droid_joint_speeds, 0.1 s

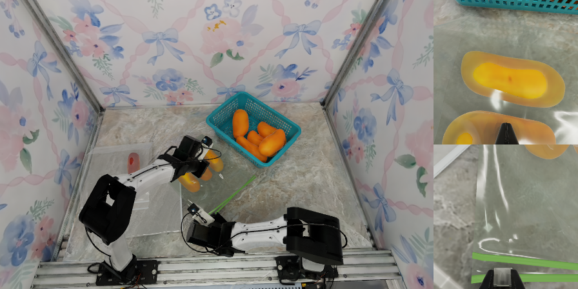R joints 77 101 50 -16 31 25, 162 27 20, 58 22 -79, 63 -73 26, 15. L joints -32 106 67 -15 3 6, 385 49 65, 46 -37 -80, -64 -77 -1, 0. Camera -85 -2 918, 55 -1 -84, -3 -100 -1

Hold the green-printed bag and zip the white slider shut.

[-0.01, -0.01, 0.00, 0.01, 0.00, -0.01, 0.90, 0.00, 0.00, 0.00, 0.00, 0.00, 0.00, 1.00]
